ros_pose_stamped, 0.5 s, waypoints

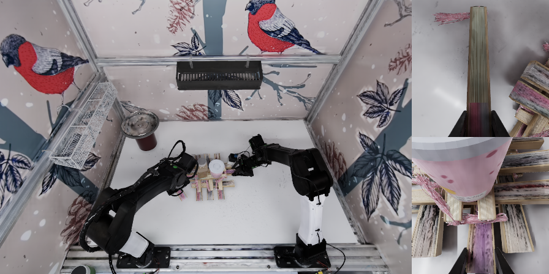R 370 -78 25, -3 70 -71, 100 1 -3, 31. L 277 203 77, 33 19 -92, 56 -83 2, 27. Camera -116 55 895, 63 1 -77, 0 -100 -1
right_pose: {position: {x: 0.3704, y: -0.0777, z: 0.0246}, orientation: {x: -0.655, y: -0.652, z: -0.257, w: 0.280}}
right_gripper: {position: 0.0310}
left_pose: {position: {x: 0.2773, y: 0.2034, z: 0.0770}, orientation: {x: -0.937, y: -0.289, z: -0.189, w: 0.045}}
left_gripper: {position: 0.0274}

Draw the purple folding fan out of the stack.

right_pose: {position: {x: 0.3696, y: -0.0785, z: 0.0247}, orientation: {x: -0.657, y: -0.651, z: -0.258, w: 0.278}}
right_gripper: {position: 0.0289}
left_pose: {position: {x: 0.2441, y: 0.2075, z: 0.0648}, orientation: {x: -0.905, y: -0.369, z: -0.197, w: 0.085}}
left_gripper: {position: 0.0260}
